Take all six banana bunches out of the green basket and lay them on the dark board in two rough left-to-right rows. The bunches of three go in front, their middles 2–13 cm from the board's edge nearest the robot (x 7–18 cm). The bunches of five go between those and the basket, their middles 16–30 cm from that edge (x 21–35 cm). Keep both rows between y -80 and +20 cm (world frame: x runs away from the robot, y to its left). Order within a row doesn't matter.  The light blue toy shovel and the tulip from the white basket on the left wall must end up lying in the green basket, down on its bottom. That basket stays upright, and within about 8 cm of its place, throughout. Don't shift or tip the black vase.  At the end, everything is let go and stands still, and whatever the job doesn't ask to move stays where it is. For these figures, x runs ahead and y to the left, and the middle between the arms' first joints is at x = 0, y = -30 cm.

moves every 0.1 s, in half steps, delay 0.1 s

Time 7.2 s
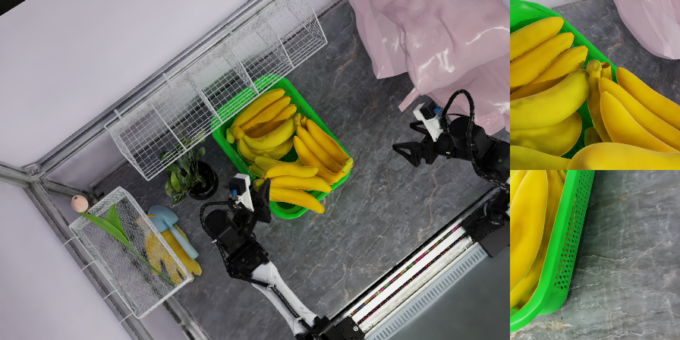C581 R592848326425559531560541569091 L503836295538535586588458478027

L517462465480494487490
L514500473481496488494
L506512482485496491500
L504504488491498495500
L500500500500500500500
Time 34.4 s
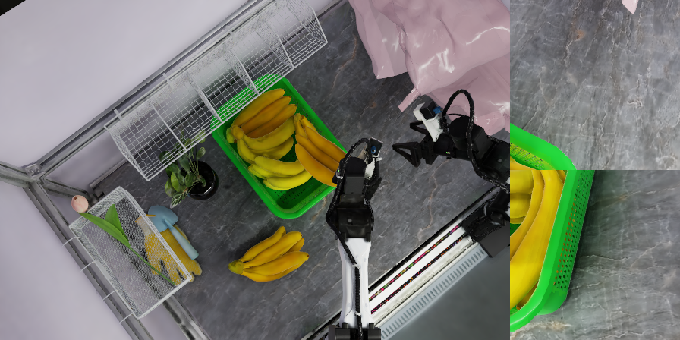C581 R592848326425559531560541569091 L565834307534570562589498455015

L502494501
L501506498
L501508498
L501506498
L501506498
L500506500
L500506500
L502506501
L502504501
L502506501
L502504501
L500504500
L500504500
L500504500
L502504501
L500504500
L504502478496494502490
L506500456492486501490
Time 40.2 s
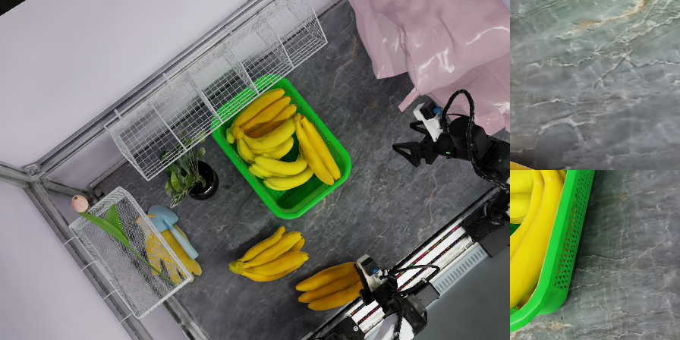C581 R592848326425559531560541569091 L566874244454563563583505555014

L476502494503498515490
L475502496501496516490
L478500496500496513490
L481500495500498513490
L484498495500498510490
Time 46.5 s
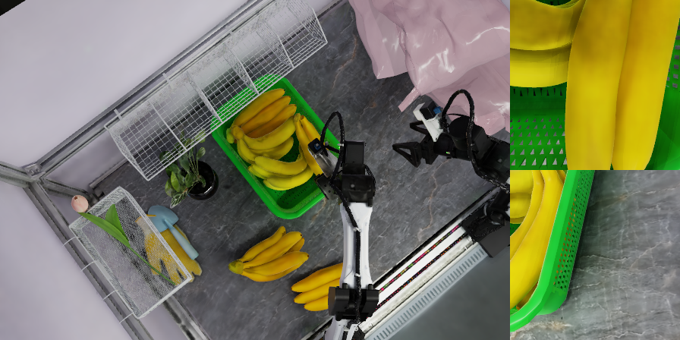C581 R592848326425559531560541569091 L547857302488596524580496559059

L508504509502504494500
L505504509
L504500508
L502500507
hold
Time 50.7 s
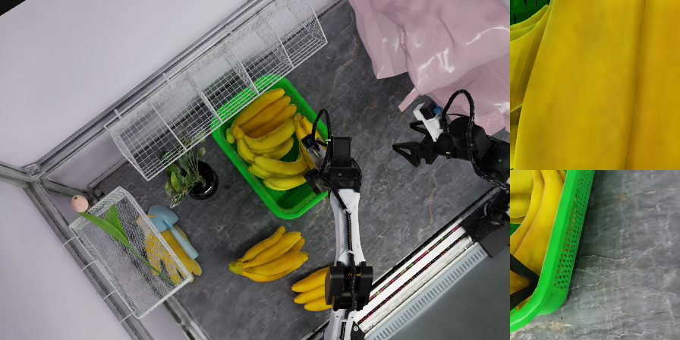C581 R592848326425559531560541569091 L546879308493597523582492557065

L502498501500498500460
L502498501499500502460
L502476501499500502460
L503452500500500500460
L511414489508500499490
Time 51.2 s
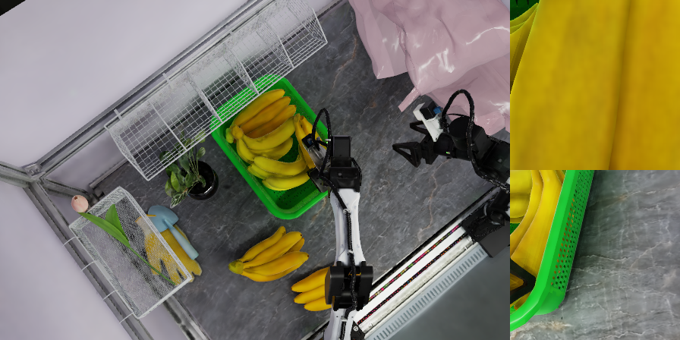C581 R592848326425559531560541569091 L546878308493597522582493557062

L523380477522502497490
L535364461535502494490
L545344454547502491490
L547356468550502491490
L544382486546502493490
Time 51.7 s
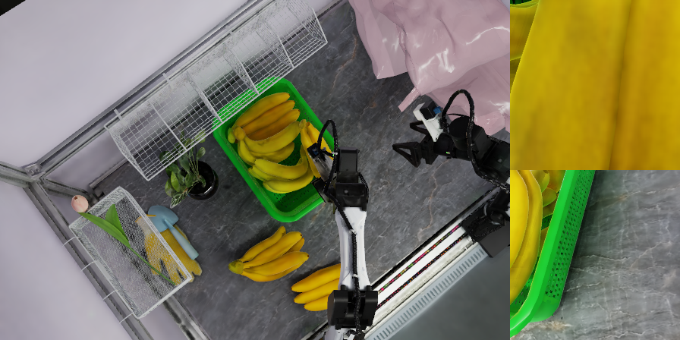C581 R592848326425559531560541569091 L550861299496594534583484554062

L525426504532500494490
L513456513521496496490
L505466516515496497490
L505464514515496497490
L503466512515496497490
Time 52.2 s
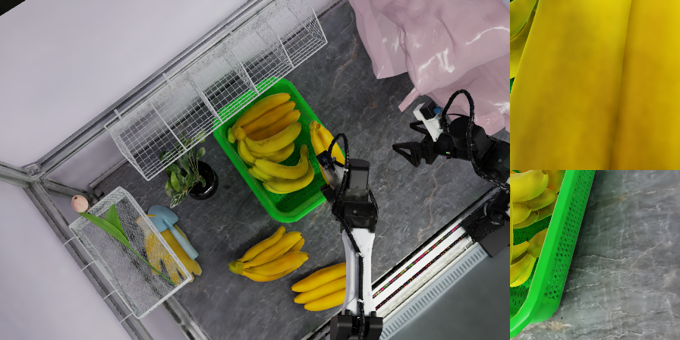C581 R592848326425559531560541569091 L553856298498591541583478551062

L503466512514496498490
L504468508512496497490
L504470505511498499490
L502474504508500499490
L502484501
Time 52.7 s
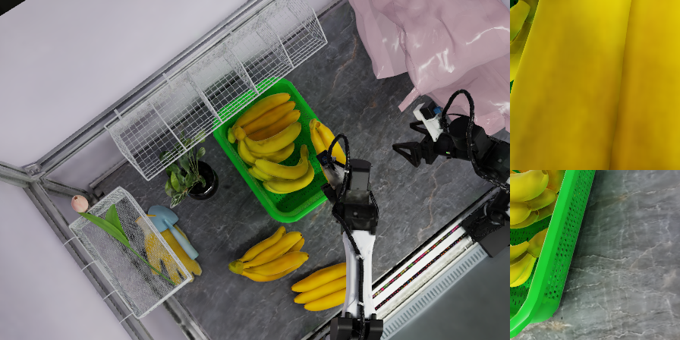C581 R592848326425559531560541569091 L554852300499588547582474551062

hold
hold
hold
R501502511501494498500 L516498495501508498490
R504502524504488498500 L533496487505516494490
R507506543506476495500 L558492474509528489490
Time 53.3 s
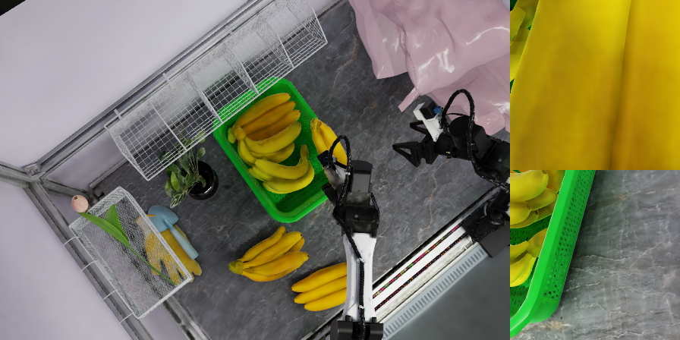C581 R593848327426559531560540569091 L555852299500588548583473549062

R505502552511466493500 L574488466511538486490
R501496548512460494500 L584486464515544481490
R499496534511456496500 L587488463514548478490
R497498520508458496500 L584500456510550475490
R499500514505462496500 L584506454505552474490
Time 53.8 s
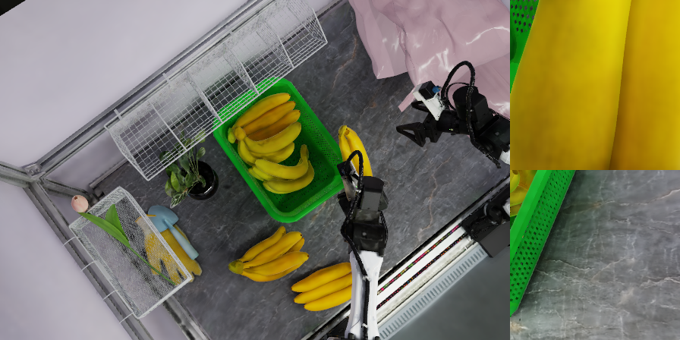C581 R595850341425562523551533579091 L569850291522584550588461528062

R498500509505468496500 L580516448500552470490
R501500506504472498500 L580522443499552469490
R500500503501476498500 L572530437493550467490
R500500503501480498500 L567534433490548464490
R500500503500482497500 L557538433485546463490
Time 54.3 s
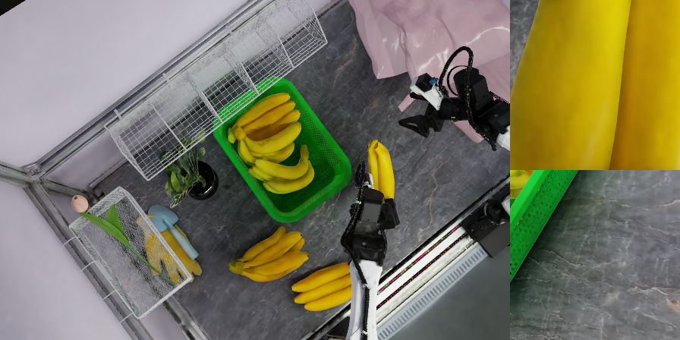C581 R596850345424563515541529587091 L582856279549579537583445507062

R500500503498484499500 L548544428481544463490
R501502506498484499500 L543548427478544463490
R502502504498484499500 L536556424473542464490
R501502498497486500500 L533568422467540464490
R499500492497490500500 L530574415463540466490
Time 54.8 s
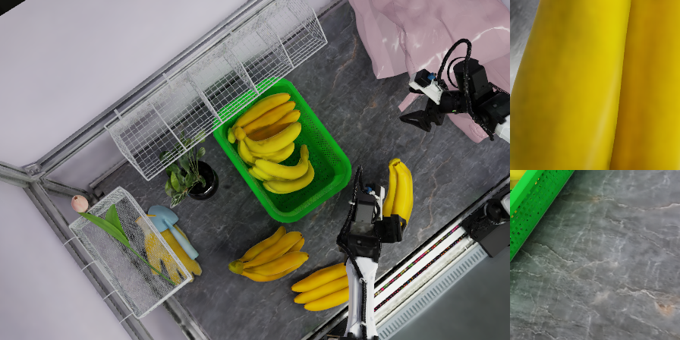C581 R596850348424564512536526590091 L589864268569571514572431496062

R499500489494492501500 L527568422466534469490
R497498490494494501500 L523562432472528471490
R497498490494494501500 L514540450480520477490
R498498493496496502500 L511534460483514479490
R499502494 L509532469485510483490
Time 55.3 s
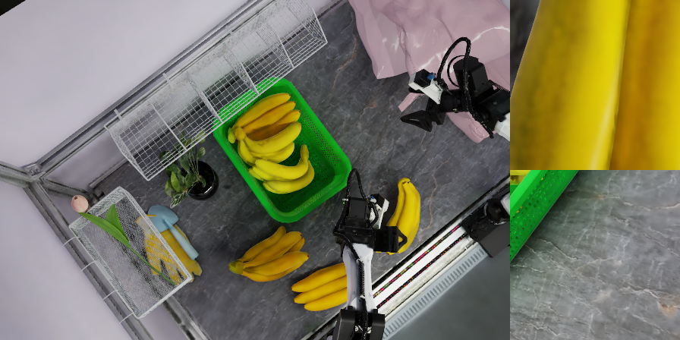C581 R596850347424564509533527591091 L593875259577564495563423494062

L506530472485508486490
L504532475485506486490
L504532478487504487490
L503526480489504489490
L502526481489502489490
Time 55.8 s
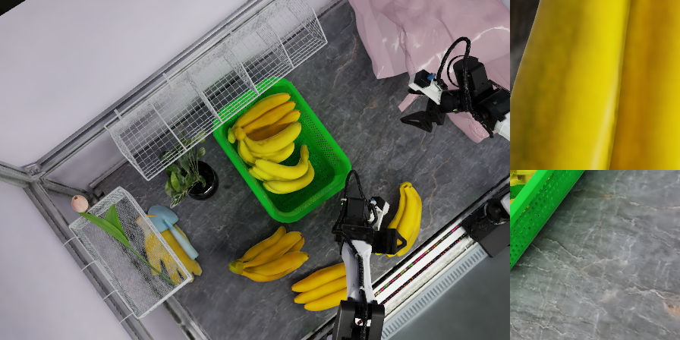C581 R596850347423563508532528591091 L593879257578562491561421495062

L502524484489502489490
L503520482489502489490
L502522481487502490490
L502524481487502490490
L502526481487502490490
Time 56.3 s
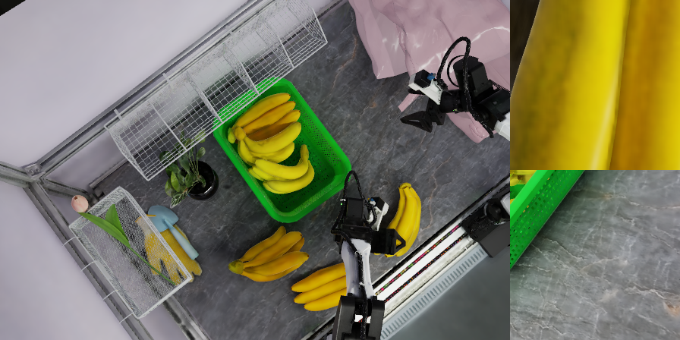C581 R596850347423563508532528591091 L593882257579561491561421494062

L502530481487500490490
L502522481487500490490
L501516483489500491490
L502512484487500490490
L502510481487500490490
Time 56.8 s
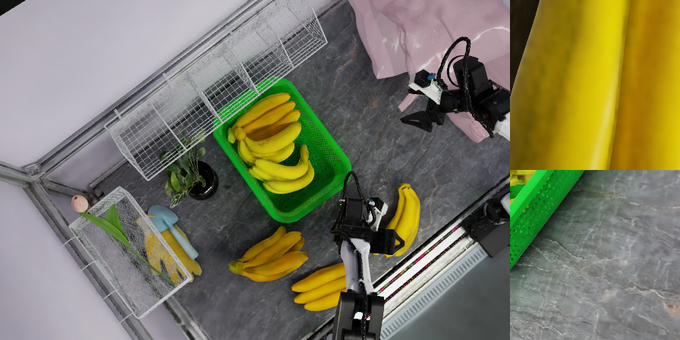C581 R596850347423563508532528591091 L593884257579561491561421493062

L500510480486500492490
L500512480485500491490
L501510483488502493490
L501504486491502495490
L501498488495502496490
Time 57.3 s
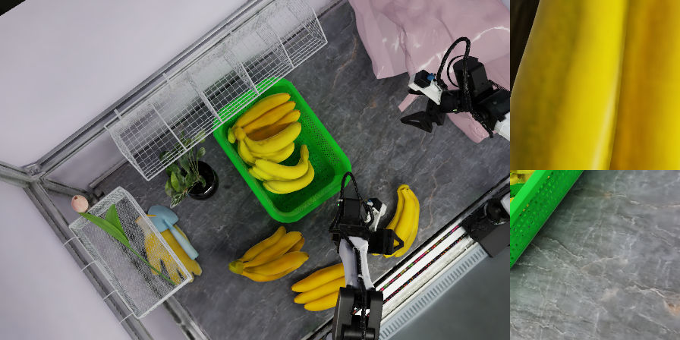C581 R596850346423564508532528590091 L593885256581558489558419496062

L502498491
L499500494
hold
hold
hold
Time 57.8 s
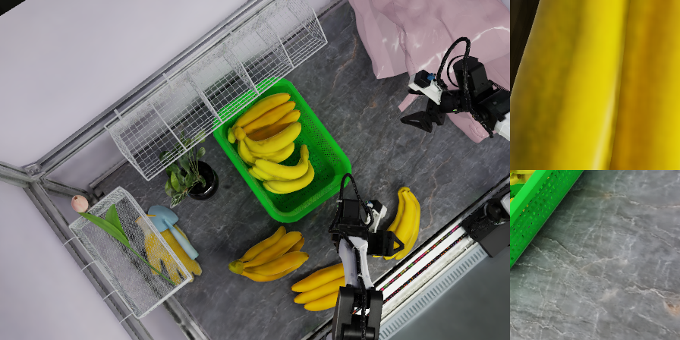C581 R596850347423563508532528591091 L594885255581557487557418497062

hold
L499500502500500500523
L499500502500500500523
L499500502500500500520
hold
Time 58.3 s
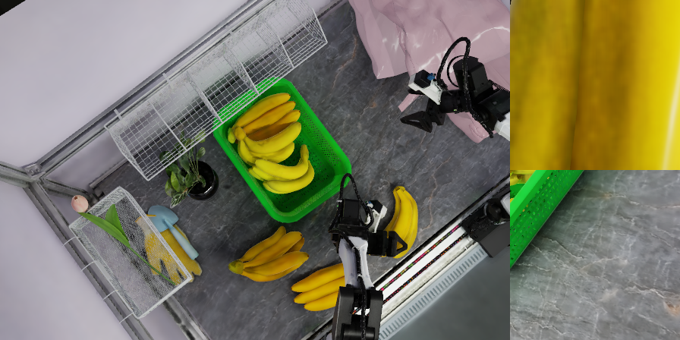C581 R596850347423563508532528591091 L594885255581557487557418497083

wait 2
R481506488502496497500
R462514473505492494500
R444522462507486491500 L482488504
R431526452509482489500 L464474507
R429526455513480490500 L443460512502498507500
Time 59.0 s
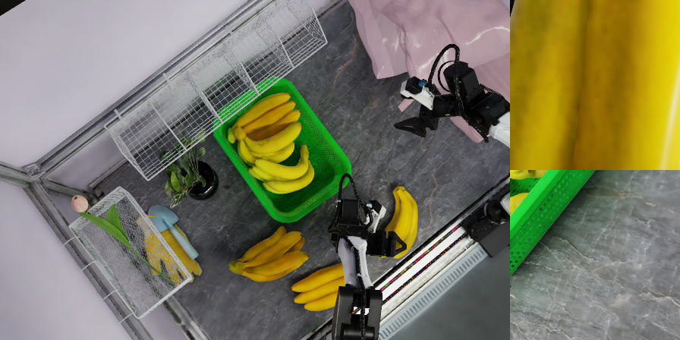C581 R589853341425566504526524593091 L591884256581557488557418498083

R428520459516480489500 L433454509504500511500
R425512463519476492500 L433460499509498525500
R423504466522474494500 L435464495512498537500
R419494470528468496500 L441466495517496546500
R416488471531466499500 L443470502521494552500
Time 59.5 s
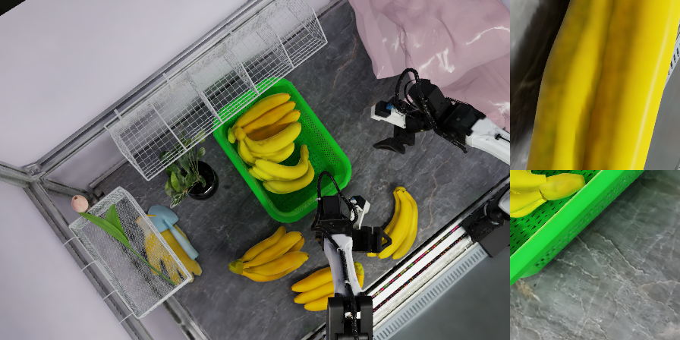C581 R575859330430571496511516598091 L580877258575566493565424496083

R418488472531464499500 L441476505520490556500
R423490469531462499500 L437480507519486557500
R424494467530460498500 L432476503519482557500
R425498463526458495500 L427472499520480556500
R425508460522458492500 L422464493521478554500
